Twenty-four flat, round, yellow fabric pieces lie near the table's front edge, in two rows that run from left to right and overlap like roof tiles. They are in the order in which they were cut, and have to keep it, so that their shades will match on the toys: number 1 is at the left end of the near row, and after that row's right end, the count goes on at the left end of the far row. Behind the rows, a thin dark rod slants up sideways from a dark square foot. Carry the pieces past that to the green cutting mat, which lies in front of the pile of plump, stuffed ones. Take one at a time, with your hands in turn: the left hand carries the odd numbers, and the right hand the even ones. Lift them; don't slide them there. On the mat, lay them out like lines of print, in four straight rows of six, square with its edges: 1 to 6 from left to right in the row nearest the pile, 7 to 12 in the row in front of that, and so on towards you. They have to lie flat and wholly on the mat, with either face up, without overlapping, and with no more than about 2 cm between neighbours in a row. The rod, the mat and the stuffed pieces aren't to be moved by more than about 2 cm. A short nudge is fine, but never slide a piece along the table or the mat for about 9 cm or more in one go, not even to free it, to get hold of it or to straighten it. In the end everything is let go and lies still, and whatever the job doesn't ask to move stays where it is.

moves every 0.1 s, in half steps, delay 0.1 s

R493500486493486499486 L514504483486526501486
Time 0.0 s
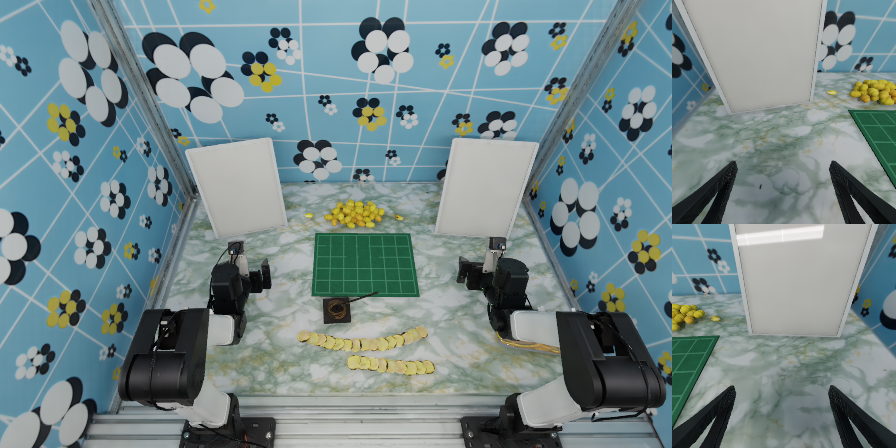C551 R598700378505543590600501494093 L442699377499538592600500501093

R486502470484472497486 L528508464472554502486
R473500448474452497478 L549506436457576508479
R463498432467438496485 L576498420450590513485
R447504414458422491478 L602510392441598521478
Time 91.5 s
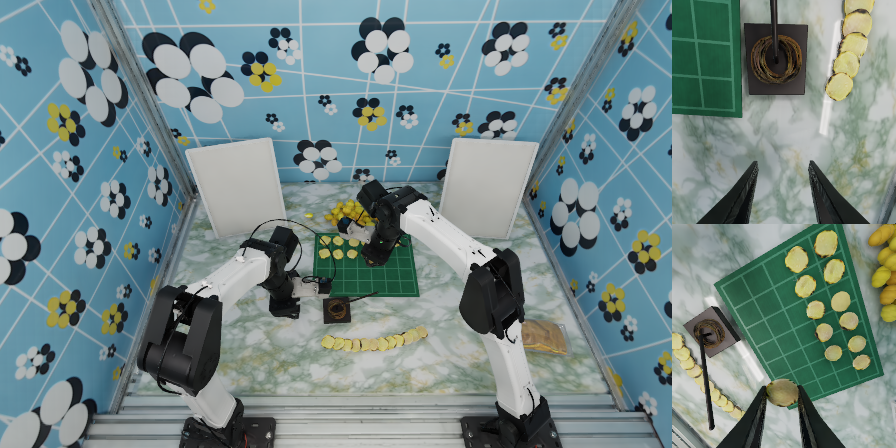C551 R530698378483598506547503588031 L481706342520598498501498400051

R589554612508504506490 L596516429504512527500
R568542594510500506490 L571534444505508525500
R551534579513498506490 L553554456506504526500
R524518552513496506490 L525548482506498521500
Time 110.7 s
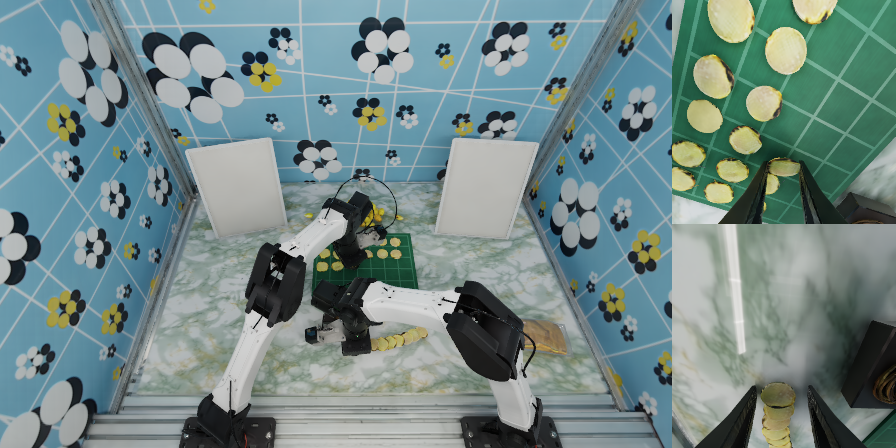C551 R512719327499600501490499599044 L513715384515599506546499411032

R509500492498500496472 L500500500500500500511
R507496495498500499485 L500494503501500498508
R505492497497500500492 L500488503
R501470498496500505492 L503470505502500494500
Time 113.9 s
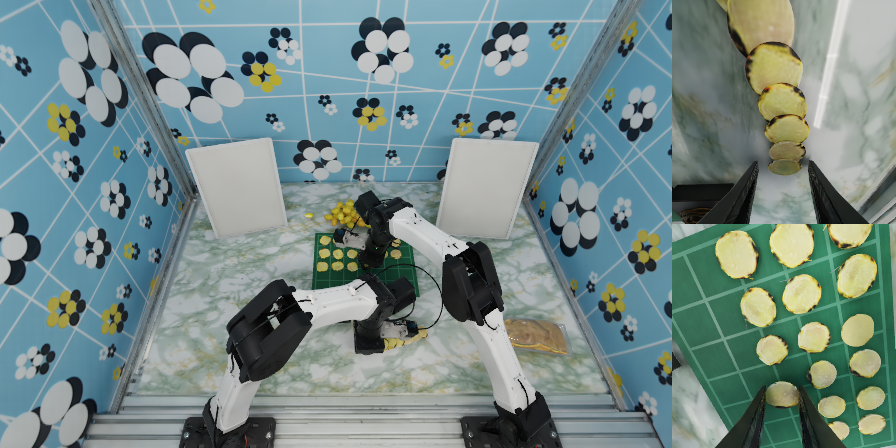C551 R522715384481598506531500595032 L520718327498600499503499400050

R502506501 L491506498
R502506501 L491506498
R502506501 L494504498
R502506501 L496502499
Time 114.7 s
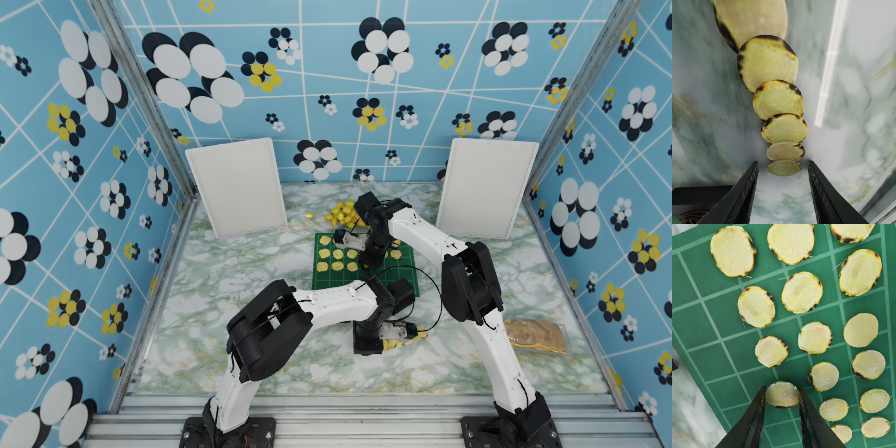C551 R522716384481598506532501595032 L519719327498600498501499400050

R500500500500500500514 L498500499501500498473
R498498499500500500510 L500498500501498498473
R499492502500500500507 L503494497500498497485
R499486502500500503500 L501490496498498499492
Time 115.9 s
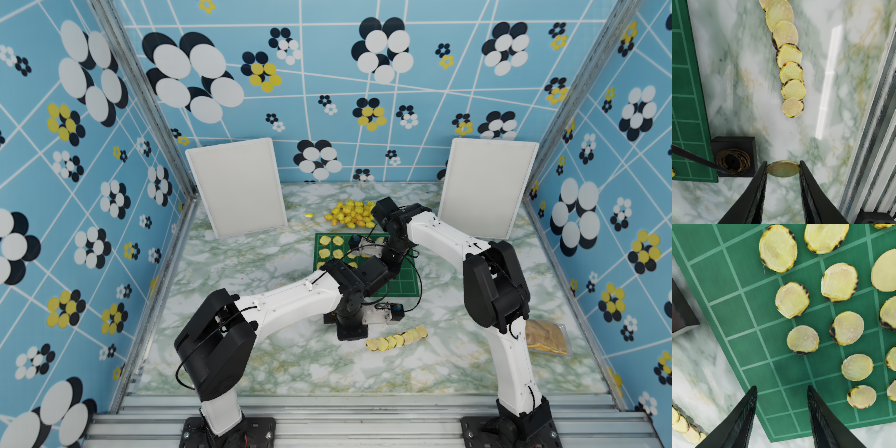C551 R539710370478597502535506593051 L507697333522597504511501401032

R565438414519492521500 L445434574499486457490
R553448406519488521500 L464448590501488459490
R523452402519482518500 L500464605503492466490
R500454401516478516500 L533468622506492471490
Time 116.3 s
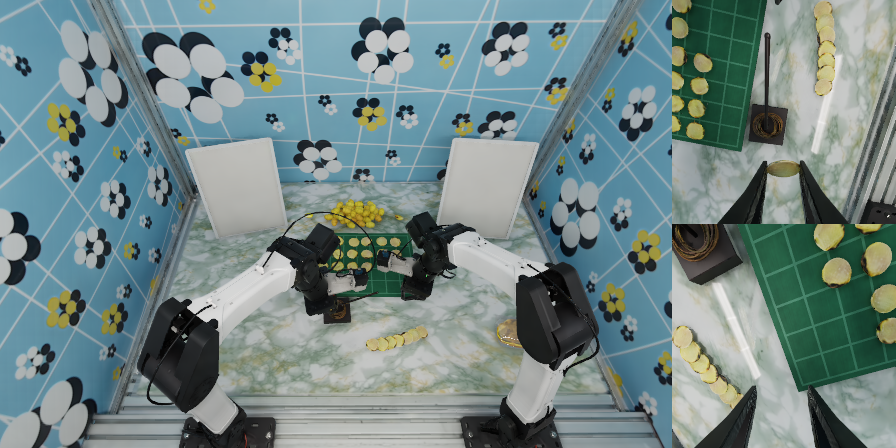C551 R549706353473596504533505594051 L497693345534594505522498403032

R463458401512474508500 L578488634508492478490
R436466393508470499500 L601502632506490484490
R410488395503470487500 L620518625506488487490
R407508403501476477500 L633528618505484488490
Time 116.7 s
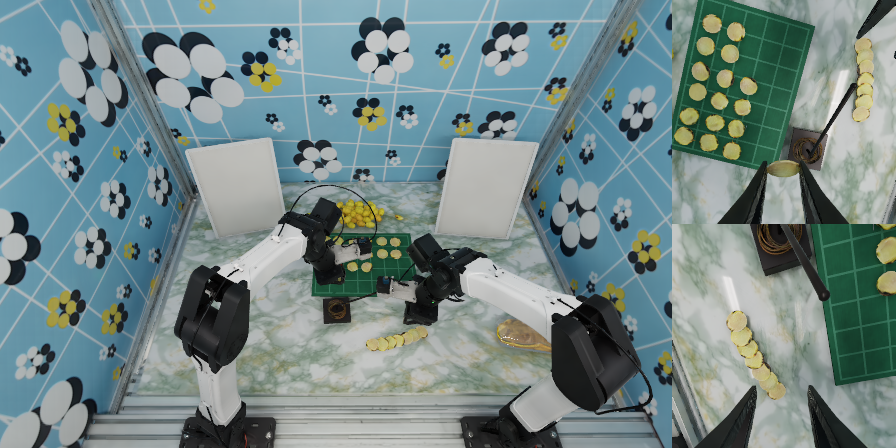C551 R540703336472596502516502599051 L508696367538592508526498403032

R412532434500482469500 L633538599503482490490
R415546465501484464500 L628542590504480493490
R438544500505488470500 L604540569504484493490
R457536516506490474500 L584538555502488494490
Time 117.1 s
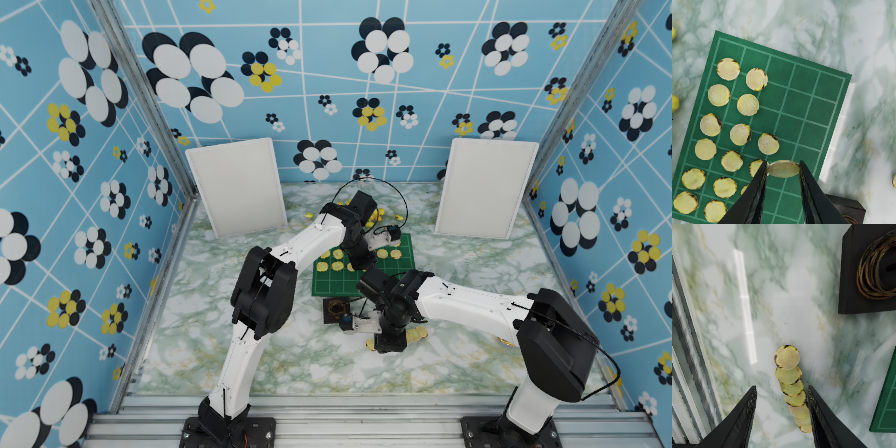C551 R525713326489599497502503600051 L529707380539592511529499404032

R487526515507494480500 L545530530500490497490
R502524507507498482500 L521524518500490500490
R510518501506498487500 L505516504499492502490
R508514496505498488500 L505512504500494500490
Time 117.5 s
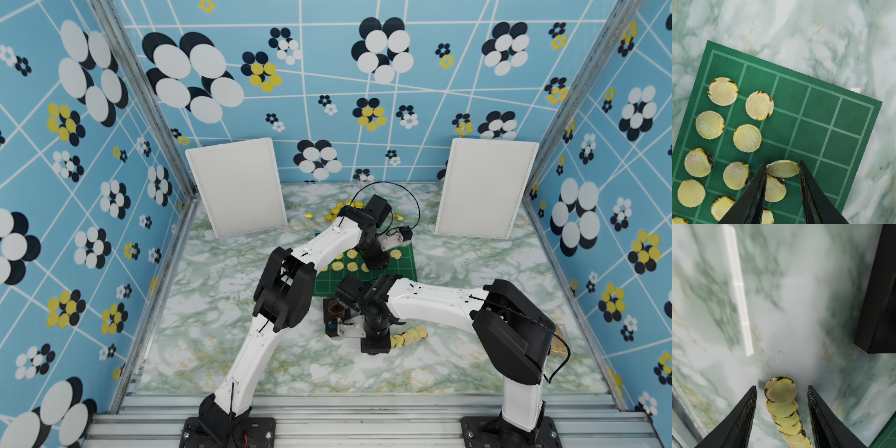C551 R523719327498600499501501600051 L533713383537592511532499405032

R507508498504500493500 L507510504
R506504500 L507510504
R506504500 L507506504
R507504498 L507504504
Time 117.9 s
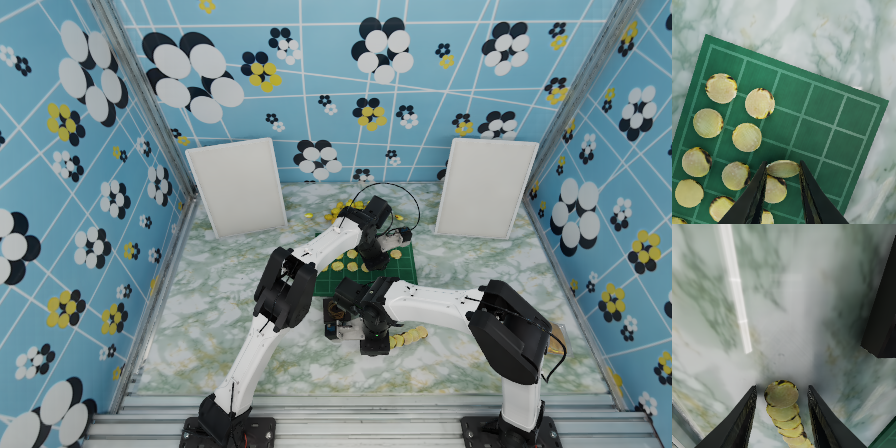C551 R523719327499600500501500600051 L533714383536592511532499405032

R507504498 L509502505
R507504498 L509502505
R507502498 L507500504
R507502498 L506500502
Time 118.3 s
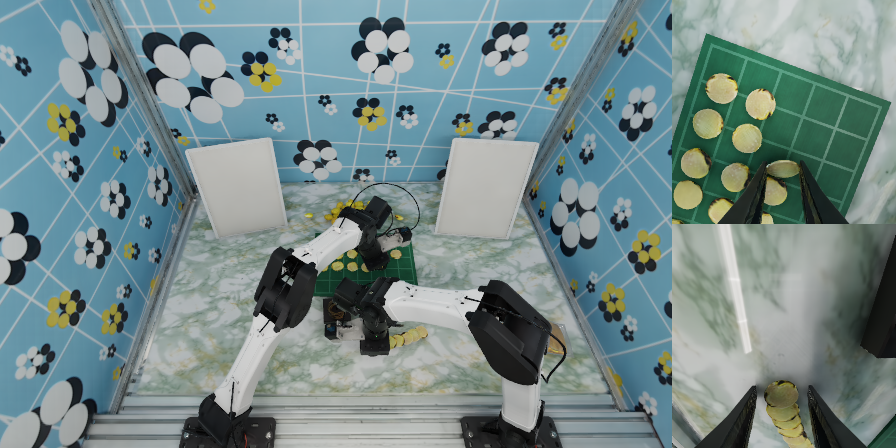C551 R523719327500600500501500600051 L534715384537592512533499406032

R505502497 L506498502
R505502497 L504498501
R505502497
R505502497
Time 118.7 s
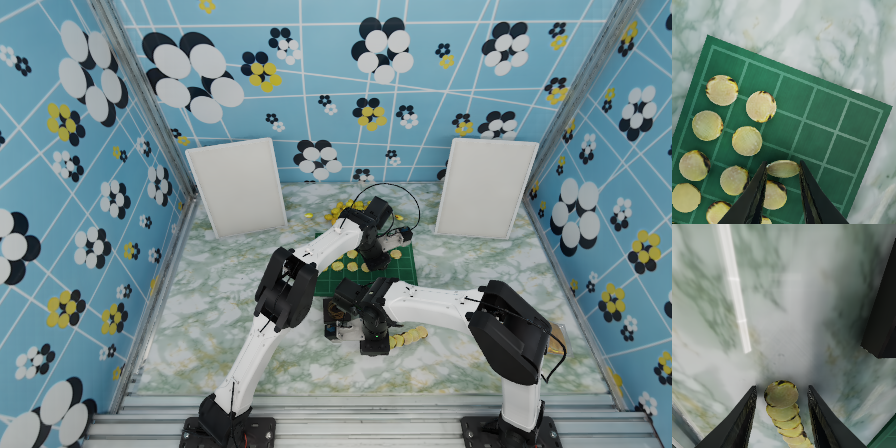C551 R523719327500600500500500600051 L534715384537592512534499406032

R505502497
R505502497
R505500497498500499472 L502496501501500498514
R504500498498500499472 L502496501501500498510
R504496498497500500485 L502490501501500498507
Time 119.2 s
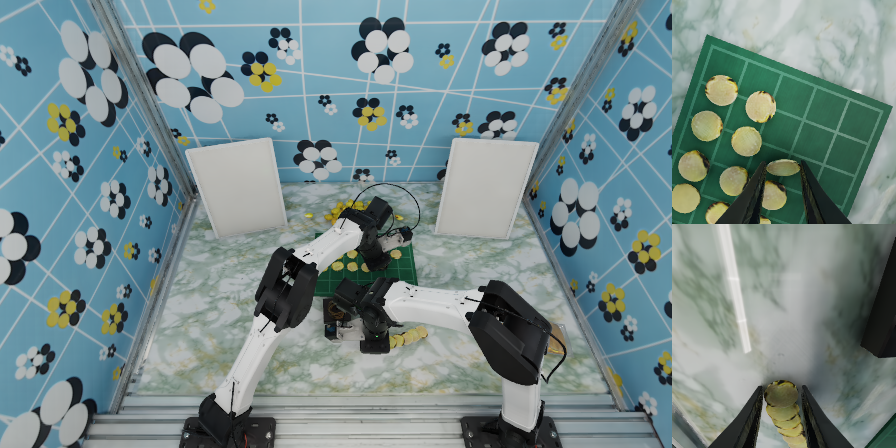C551 R524719327500600501500499600031 L534715384537592512534499406043

R501492498499500502493 L502486501
R496472502498500506493 L503468503502500494500
R490452505498498512493 L505452504502500491500
R503430503499498520490 L488426490502500491500
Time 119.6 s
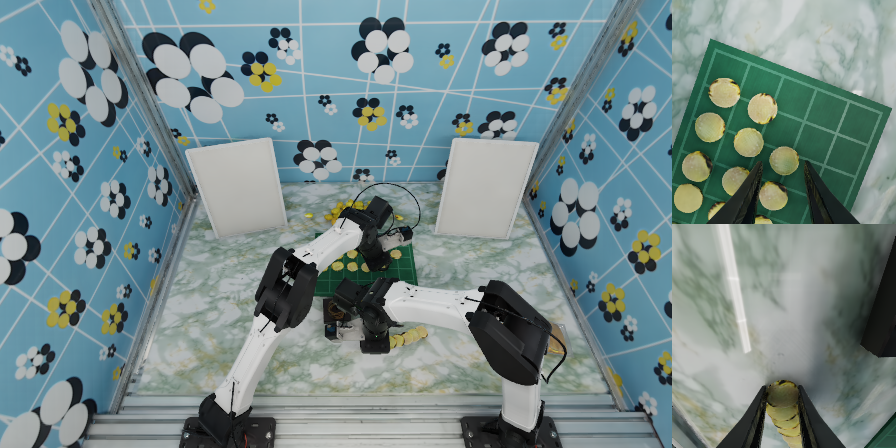C551 R524719327500600500500500600031 L535714384538592513534499406042

R513406498498498530490 L471400475502500491500
R542396506501500540490 L446370449504502493510
R569404511501500543490 L432346432504504493510
R593428529501500543490 L420344414505504494505
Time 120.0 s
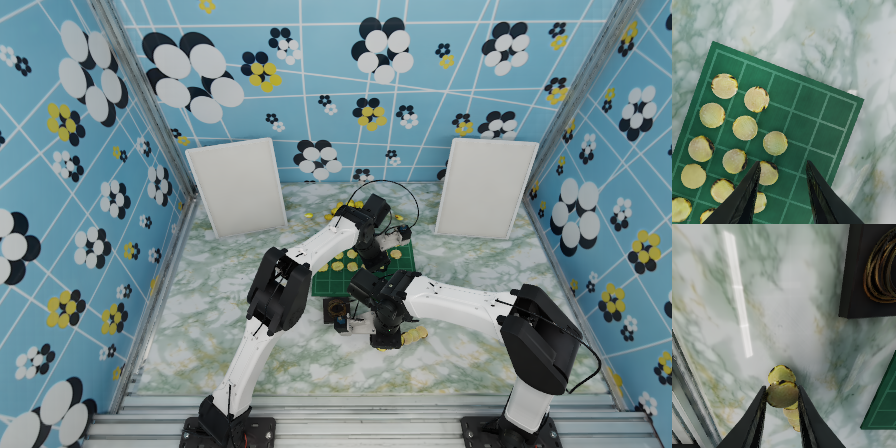C551 R532709328489599500504501600031 L530703378539591512534498406051

R600446543502498541490 L417360403505506494500
R591462563505500538490 L424394379501508498500
R576472577508500533490 L436418365499510502500
R547478597509504526490 L459450356496514505500
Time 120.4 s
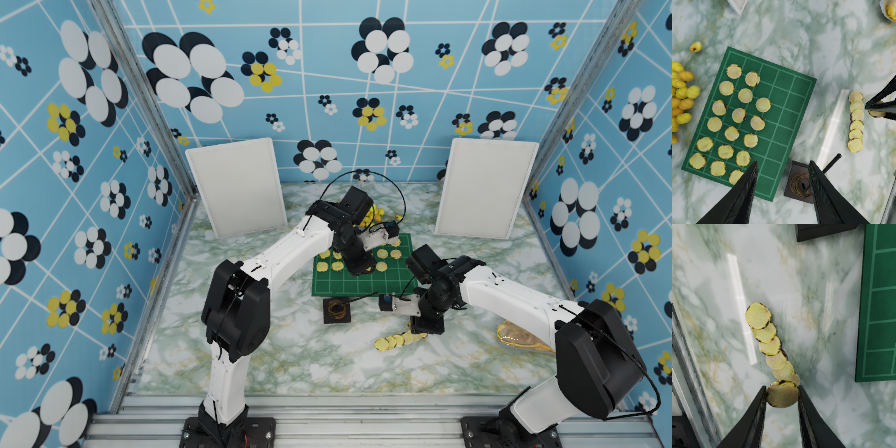C551 R553706337476597499514504599031 L518685363541590513533499406051

R528482613510508519490 L480474347496518507500
R497484634509510511490 L506512350496518517500
R476476647512512508490 L518540358495514525500
R456474649512514502490 L530572390496506533500
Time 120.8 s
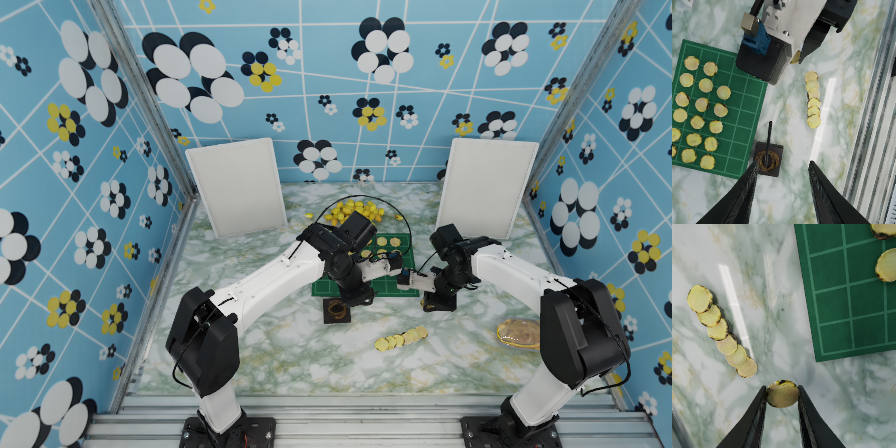C551 R558708355474597501523505597031 L521685338537593505520497402051

R451478642508516496490 L533594418496500539500
R447486625505516491490 L535612459498492540500
R444494607499514489490 L534628484496488541500
R450500578496512486490 L527604512500488537500
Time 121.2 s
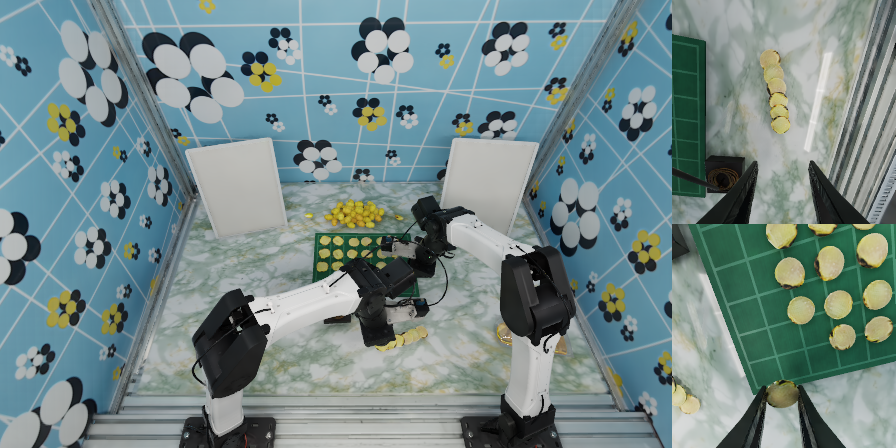C551 R549710378478597506529500596031 L528704324516599498516495401051

R457502560495512488490 L522574527504488529500
R480508527495508488490 L503546524505492522500
R493512505496506492490 L484534510503494521500
R502510494498504493490 L474526499501496517500
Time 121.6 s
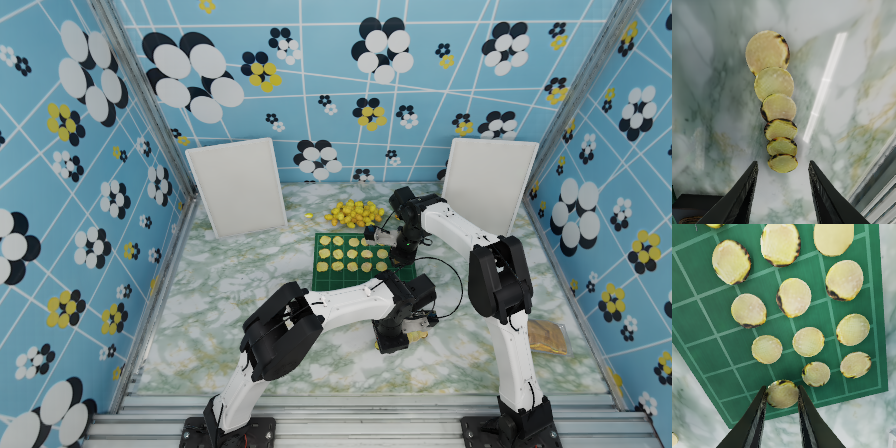C551 R544715385485599504533501594031 L533716327505600499521498402051

R501506496 L476520498500498516500
R496500502 L479512498500498513500
R493494505 L481508497501498511500
R491488508 L481502497501498508500
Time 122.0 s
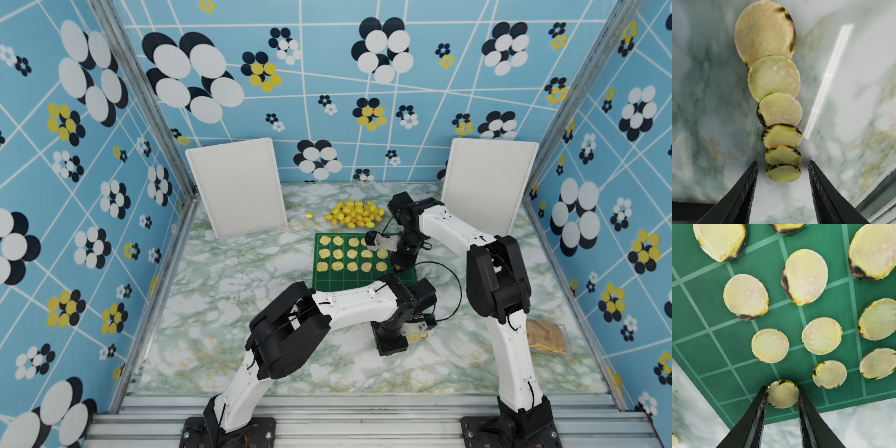C551 R546717383488599502534502594031 L532719327502600499521498402051

R491486508 L481502497501500508500
R491488508 L481502497501500508500
R491488508 L481502497501500508500
R492488506 L481502497499500507500
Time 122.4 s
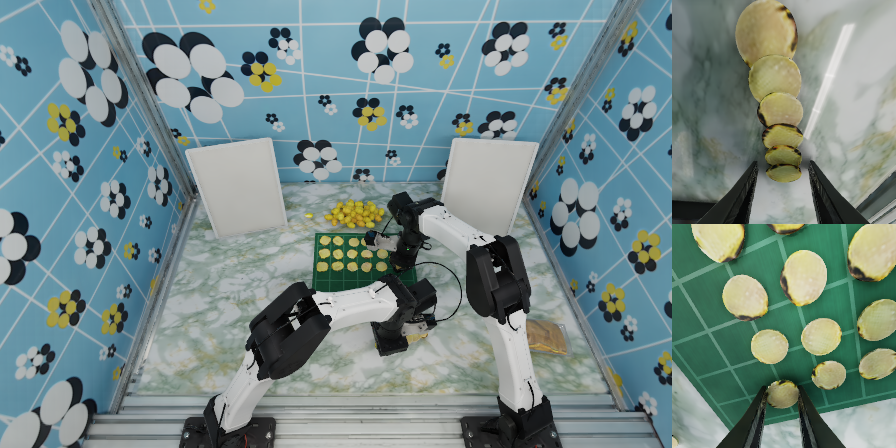C551 R545717383488599503534502594031 L532719327501600500521499402051

R492488506 L485502496499500507500
R495488506 L488502495
R495488506 L491502498
R495488506 L496502499
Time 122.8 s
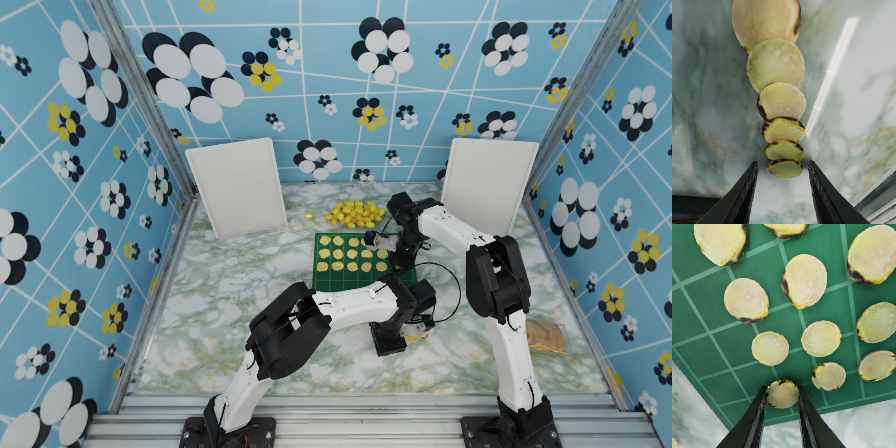C551 R545717383488599503534501594031 L530719327499600499521500402051

R496490505
R499494502
R498496499
hold
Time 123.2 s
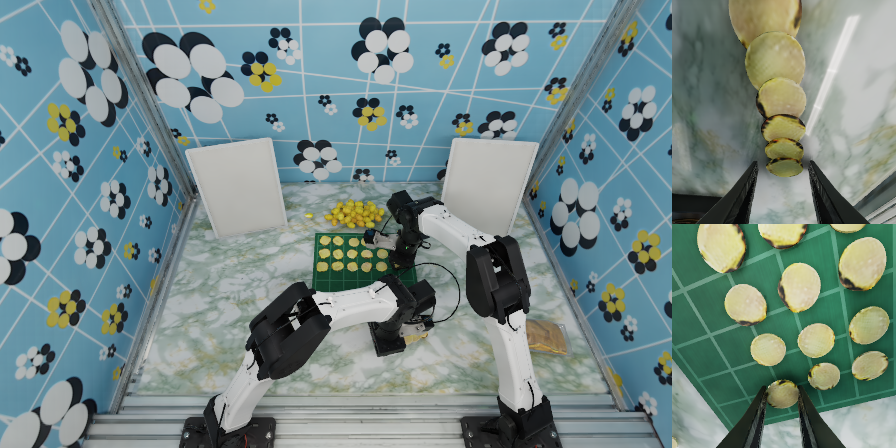C551 R545716384487599504534501594031 L530719327498600499521500402051

hold
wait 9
R500496500500500500514 L500500497498500499473
R500498500500500500511 L500498497498500499472
R500492503500500500507 L500496497500500497485
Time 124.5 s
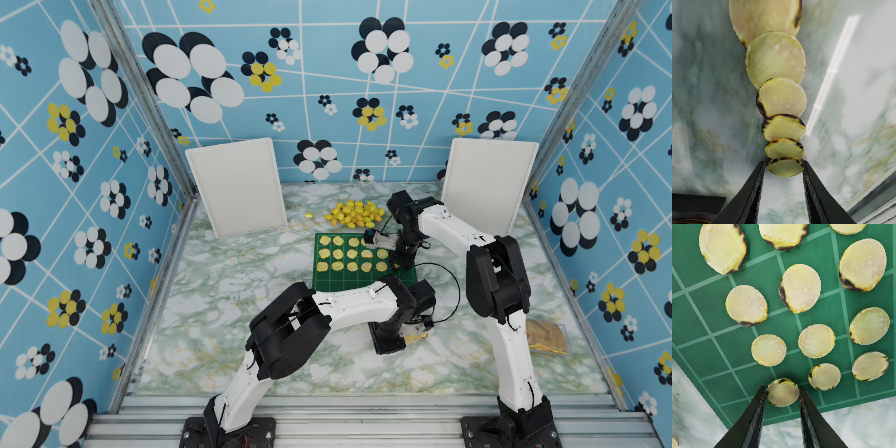C551 R544716384487599504534501594042 L530719327498600499521500402033

R499486504 L500494500501500498491
R496468507503500505500 L506476502501500493491
R496456507502500507500 L509458505502500488492
R512450486502494510500 L493432499504500485490
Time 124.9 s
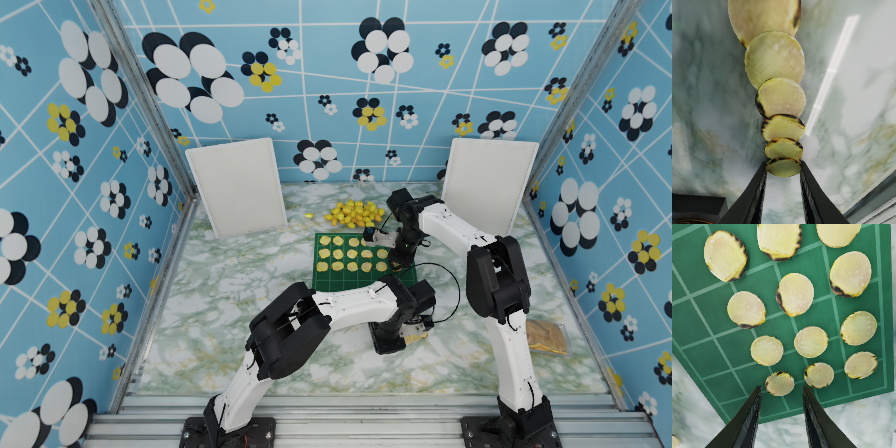C551 R543712385485599505534500594041 L530719327498600499521500402033

R526448467502488513500 L481406492504502483490
R541456430503480515510 L447384495505500478490
R552468413503476515510 L421376507507498477490
R552482398504470517506 L386392527505496478490
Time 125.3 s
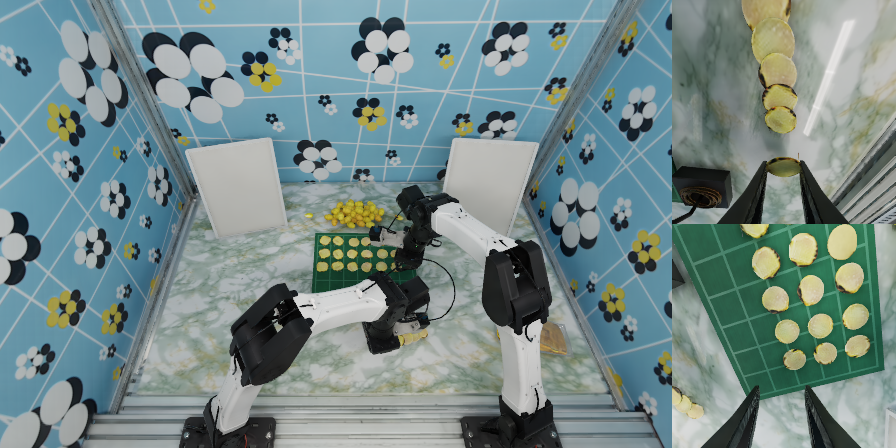C551 R549705374479598504528502596050 L522708325504600501523500403032

R545488394507466516500 L370408542505496481490
R527494387505462512500 L375434562503494484490
R513496383505460510500 L386450574503496487490
R484506382503458503500 L413472591503498490490
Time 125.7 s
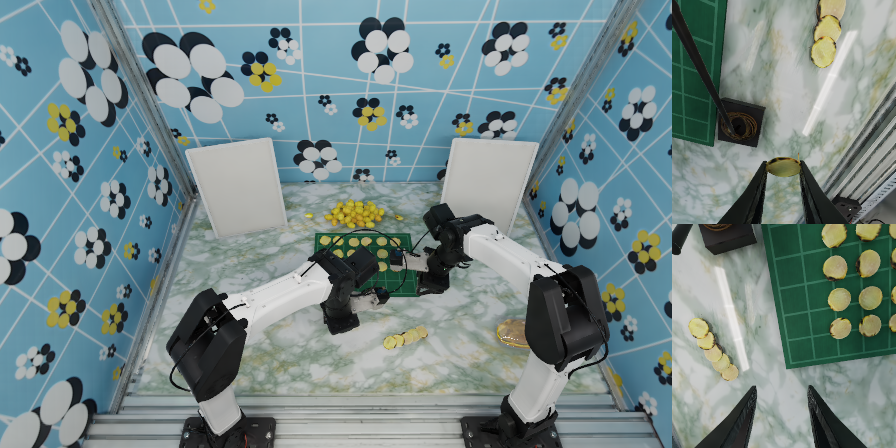C551 R556701355472596503514501599051 L500698336508600502534499406032

R464514375500458497500 L433488601504502493490
R435530382499458489500 L467502613501508496490
R426542393500464482500 L491514628501510498490
R425558424503474471500 L511526627502512501490
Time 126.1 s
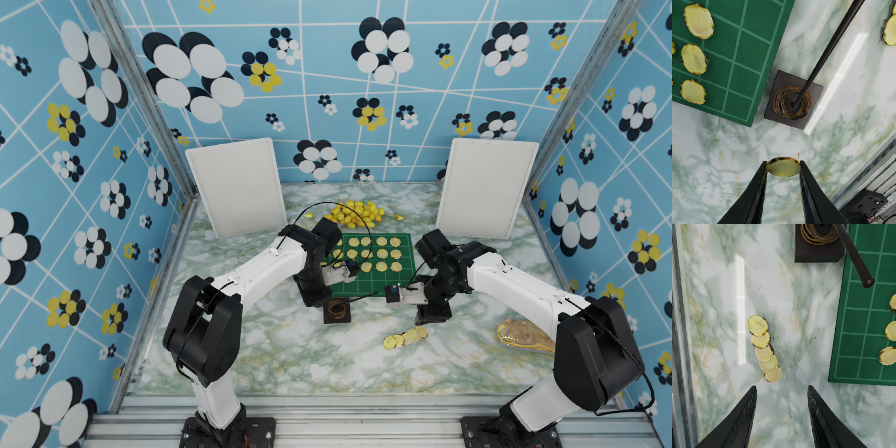C551 R545702334474597496489501599051 L489701353507600501538498407032

R431566452506484465500 L516532618502512501490
R448572487505494463500 L518532599502512504490
R461572512507500461500 L516534584502512507490
R486562520510504469500 L507528548502510507490
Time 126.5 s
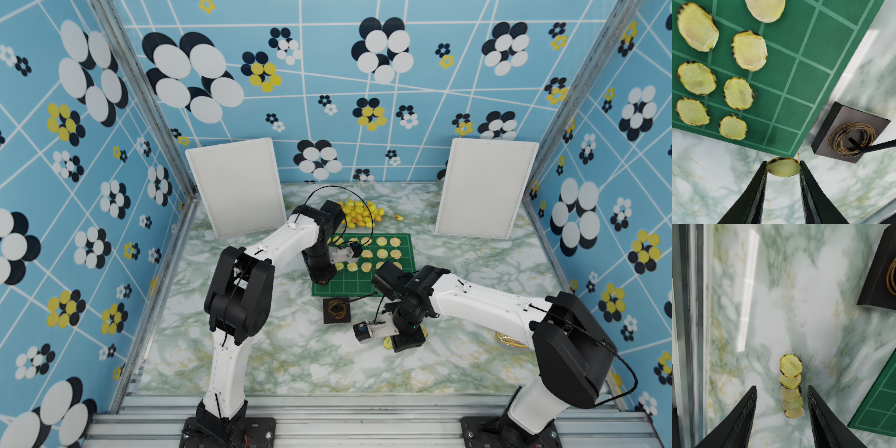C551 R533711326491599496477502597051 L493712371504600499534497406032

R506558515509506476500 L499522520502508507490
R520552507507506480500 L495512503503506505490
R524554499503504481500 L497508503505504504490
R524548497499502483500 L498506506
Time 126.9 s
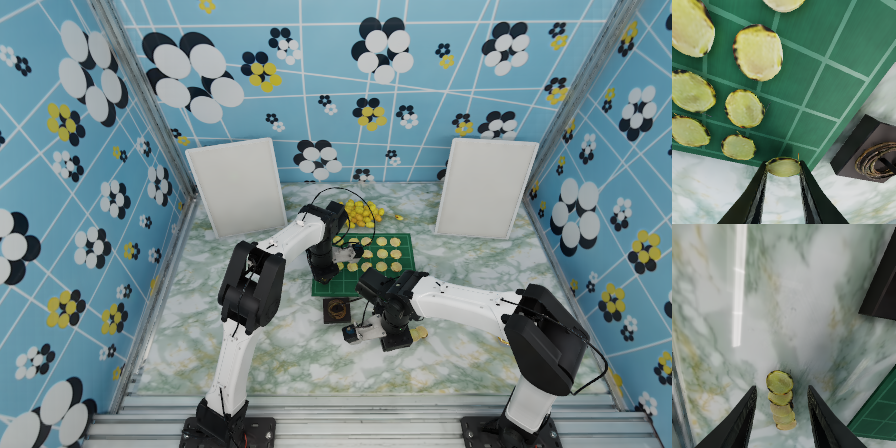C551 R532715328495600501479498598051 L491715371500600497533497406032

R518538497499500486500 L501498511
R517532499499500489500 L504496511
R515530497499500489500 L504494508
R517530496498500487500 L504494508
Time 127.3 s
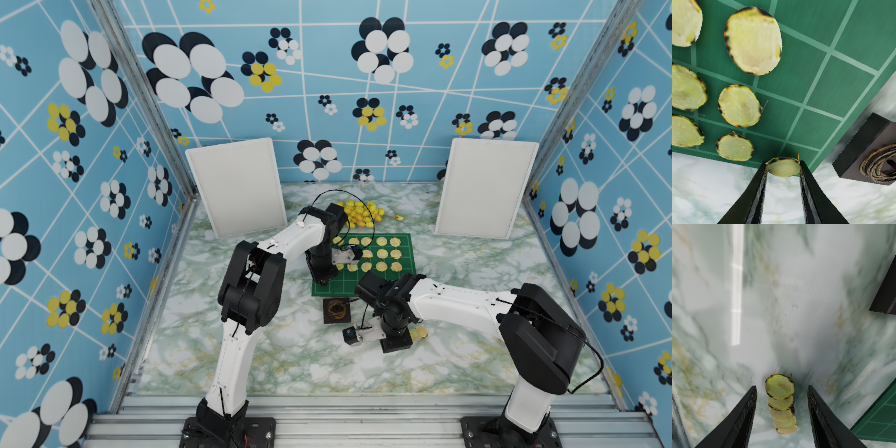C551 R533716328496600502479498598051 L491716371499600497533498406032

R517528496498500487500 L504494508
R515524494496500489500 L504494508
R511516496498500493500 L502494507
R504506498 L502494504
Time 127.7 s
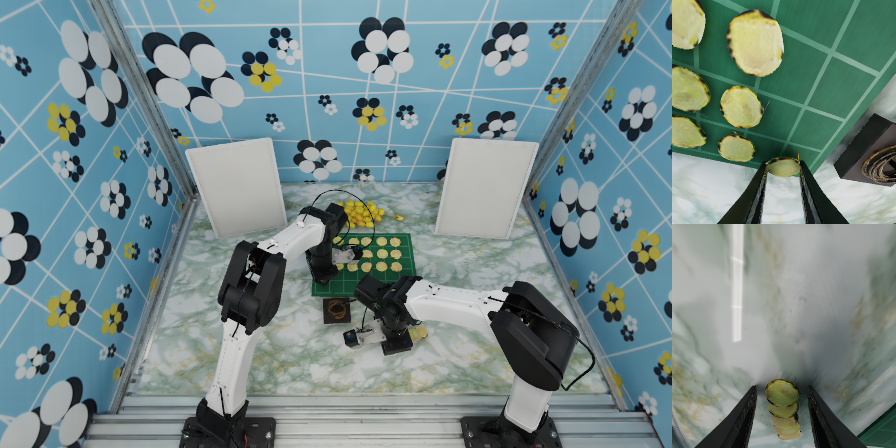C551 R534719328501600500479500598051 L491716372499600498533498405032

R503502500 L502494504
R503502500 L502496504
L500496503
L500494503
L502496501
R503502500 L502496501
L502496501
L502496501
L502496501
L500496503
L500496503
L502496501
L502496501
L502496501
L500496503
L502496501
R501500498500500500472 L502496501500500500514
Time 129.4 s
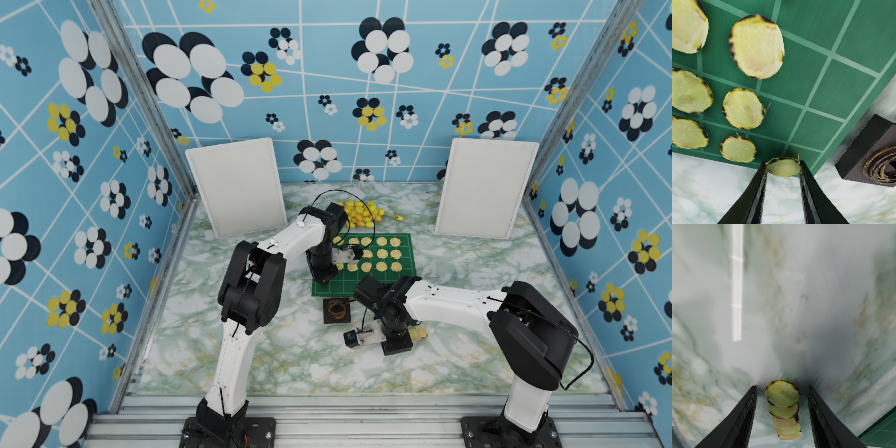C551 R534719328501600501479500598045 L491716372500600499532499405033

R502500501500500500472 L500498500500500500510
R500496503499500502485 L500492503498500499507
R499494502499500502493 L502488501
R492474504498500506493 L503472503500500494500
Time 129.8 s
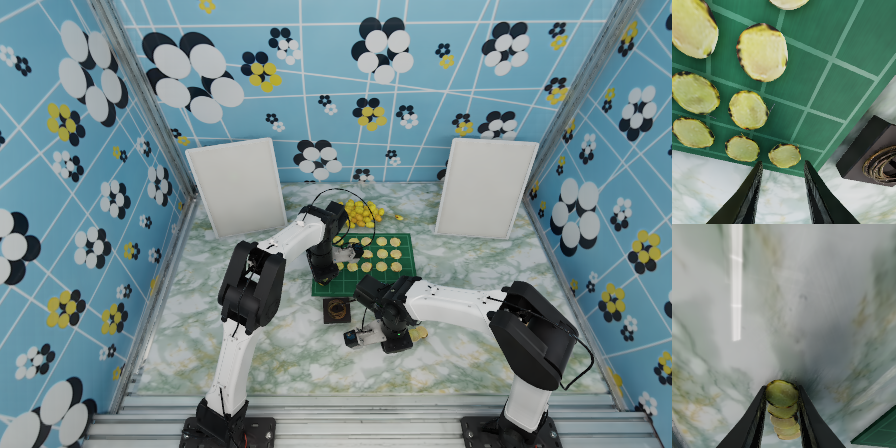C551 R534719328501600501479499598031 L492714374501600501532500405042

R486456507497500510493 L503464500498500493500
R480422496494508516490 L489460483498506490500
R468390486496518523490 L476456469499512486500
R452352491500532528490 L454462446500520484509
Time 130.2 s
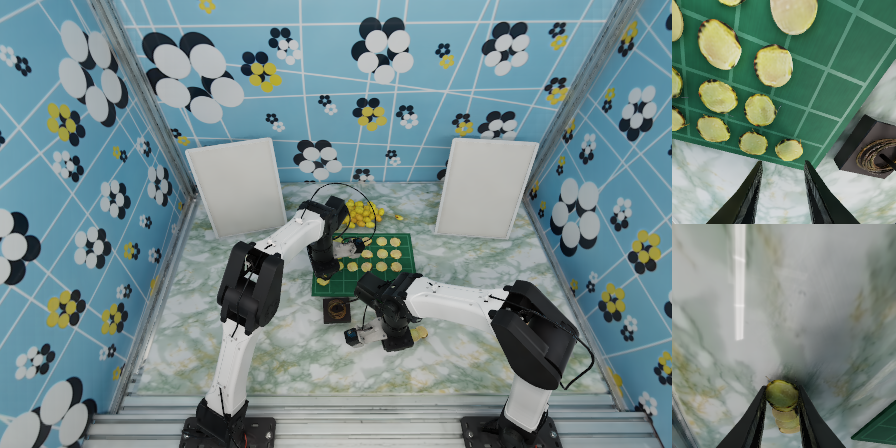C551 R534715328500600498482502598031 L491710373503600501531500405042

R443326502501544533490 L445472432501526483509
R431324526502554535490 L441488424501532480506
R434338538499558533490 L444498424502536479500
R441374558498560527490 L448504419502538479500
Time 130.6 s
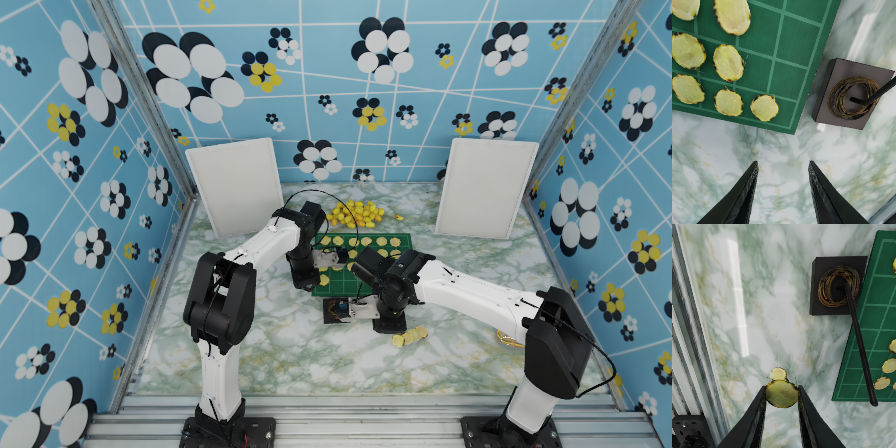C551 R523689334483598504508497600031 L478706359510599499519497402051

R442410574498560524490 L453506419502538479500
R447464597496558517490 L468506420504538480500
R447494612497554516490 L476508423503534481500
R438526623500548513490 L495508425502530486500
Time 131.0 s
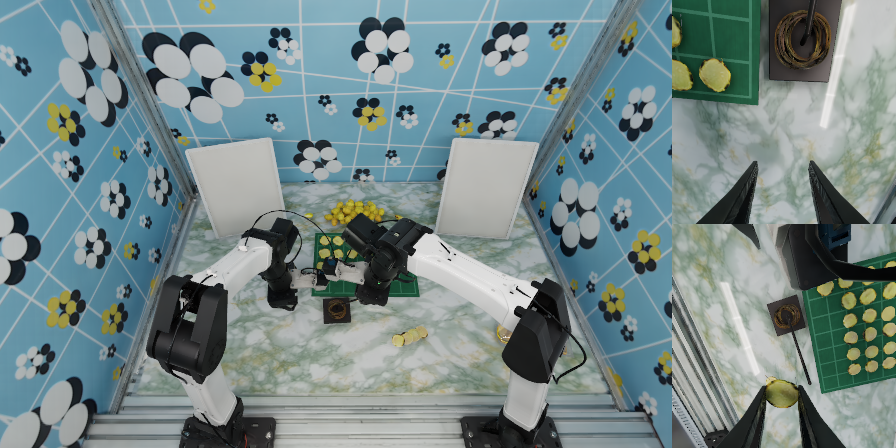C551 R516685347480598508532499595031 L471706348516599499505498400051

R431548628502544513490 L508508428500526487500
R428572620507540514490 L529508435499520489500
R426586613510538513490 L542508438498514490500
R434574594511534515490 L555508444496510492500
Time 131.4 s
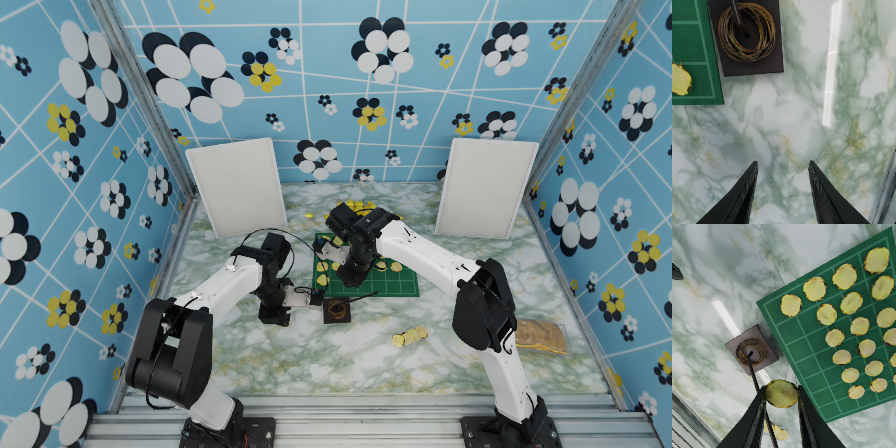C551 R508703363484598507550502586031 L472707339519598499494500400051

R436556585516530516490 L559510448497502495500
R454526561514522514490 L561510455495496496500
R467504543514514512490 L559510458495492496500
R474490531512508510490 L548510468496488499500
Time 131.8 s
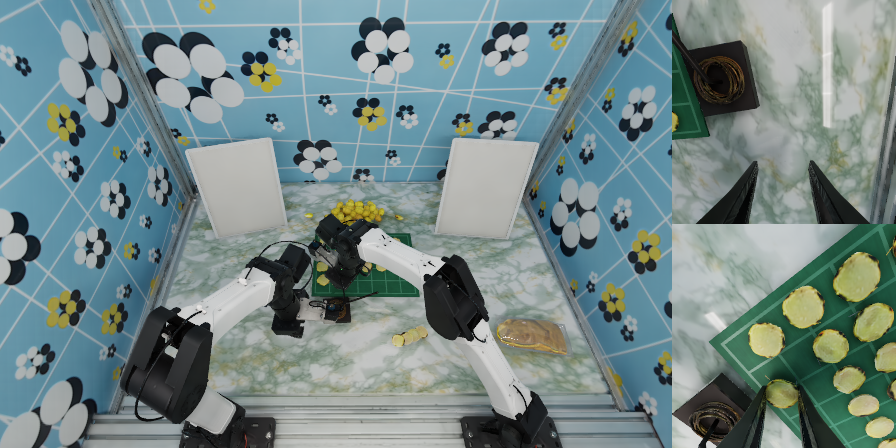C551 R504717370485598510560501580031 L483707332520598498489500401051

R478486526511506509490 L539510473496486499500
R479484524511504509490 L521510481496488499500
R482482521508502509490 L508510488497490500500
R482476521509502511490 L499510492496492502500
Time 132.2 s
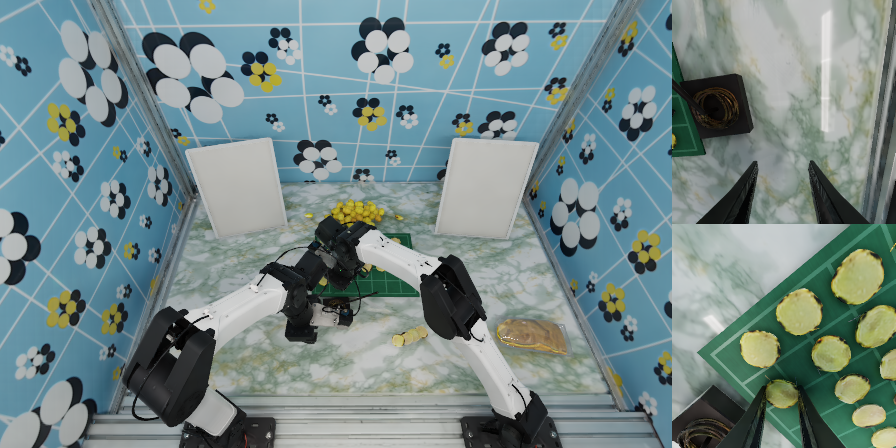C551 R503718370485598510561501579031 L487707330521598498492500400051

R480476520509502511490 L496510492496494502500
R480476520509502511490 L498510490496496502500
R480476520509502511490 L498510490
R480476520509502508490 L498510490
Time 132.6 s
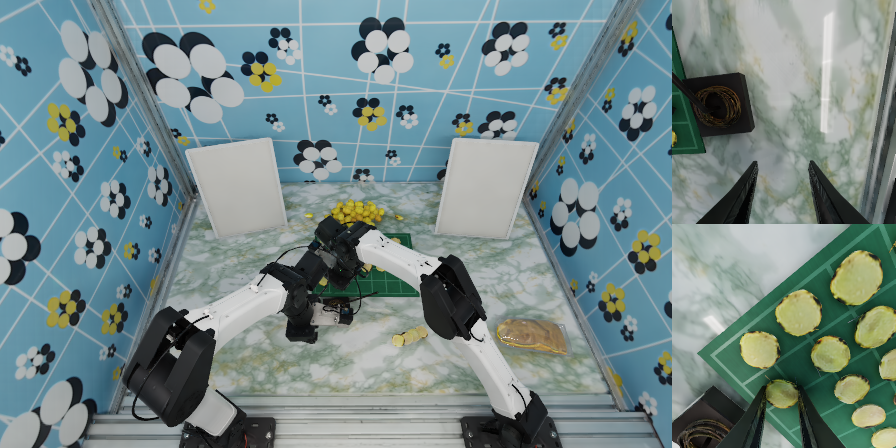C551 R503718371484598511561501579031 L487707330520598499495500400051

R486478514508502506490 L496508492
R491482511505500504490 L498504496
R497494503
R501494498
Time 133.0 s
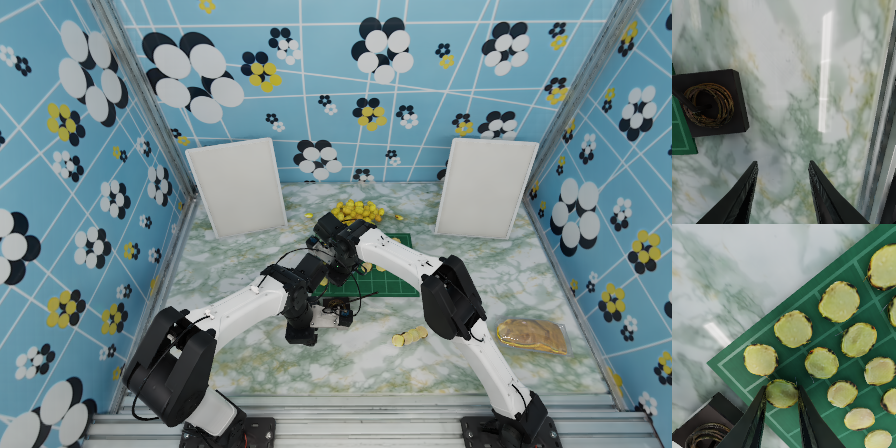C551 R501716373481597515562500579031 L487708329520598498495499400051

R503496497
R503500497
R503500497
R503500497
